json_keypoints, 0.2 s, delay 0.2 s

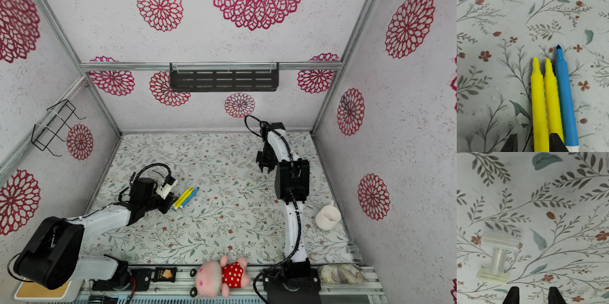R 437 -256 67, -10 2 -99, -24 -97 0, 24. L 308 162 51, 56 -44 -70, -62 -78 0, 26. Camera -124 -91 875, 64 1 -77, 0 -100 -1
{"right": {"points": [449.2, -258.6, 186.7, 442.2, -234.1, 67.4, 431.7, -277.2, 67.4]}, "left": {"points": [240.5, 215.6, 134.9, 293.6, 144.5, 51.0, 322.0, 180.4, 51.0]}}

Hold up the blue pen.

{"right": {"points": [451.5, -218.7, 185.0, 446.5, -191.1, 66.2, 426.9, -230.5, 66.1]}, "left": {"points": [240.4, 215.5, 135.0, 293.5, 144.2, 51.2, 322.2, 180.6, 51.2]}}
